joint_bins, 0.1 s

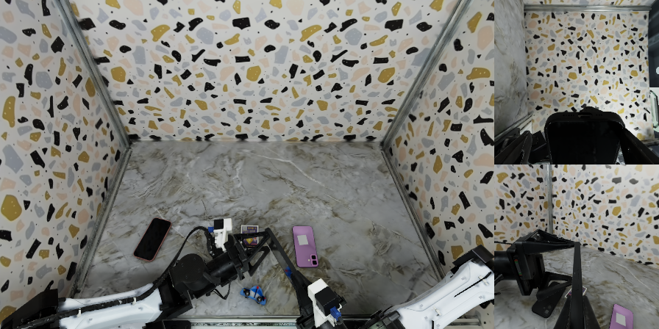R joints 117 58 42 -20 88 32, 58 -55 289, 89 46 0, 46 -88 9, 9. L joints -63 53 15 43 -3 -90, 151 11 258, 49 -87 10, -5 9 100, 81. Camera -138 62 889, 65 -1 -76, 0 -100 1

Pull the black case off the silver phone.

128 128 128 128 128 128 0 128 128 128 128 128 128 223
